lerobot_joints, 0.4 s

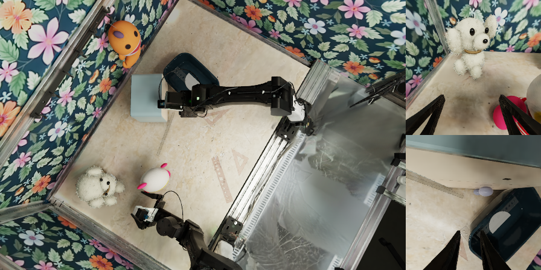R joints 30 122 108 -59 9 -5, 437 -94 120, 33 0 -95, 52 -84 18, 34. L joints 3 93 18 59 -4 0, 385 342 101, 95 13 -29, 12 -99 -3, 92. Camera 255 56 1088, 5 -9 -99, -86 -51 0
{"right_j1.pos": 29.6, "right_j2.pos": 122.5, "right_j3.pos": 108.4, "right_j4.pos": -58.9, "right_j5.pos": 9.4, "right_j6.pos": -5.3, "right_grip.pos": 36, "left_j1.pos": 3.1, "left_j2.pos": 93.1, "left_j3.pos": 17.8, "left_j4.pos": 58.7, "left_j5.pos": -3.7, "left_j6.pos": 0.1, "left_grip.pos": 100}

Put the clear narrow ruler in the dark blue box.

{"right_j1.pos": 35.8, "right_j2.pos": 124.2, "right_j3.pos": 110.5, "right_j4.pos": -54.5, "right_j5.pos": 8.7, "right_j6.pos": -23.9, "right_grip.pos": 35, "left_j1.pos": 3.1, "left_j2.pos": 93.1, "left_j3.pos": 17.8, "left_j4.pos": 58.7, "left_j5.pos": -3.7, "left_j6.pos": 0.1, "left_grip.pos": 100}
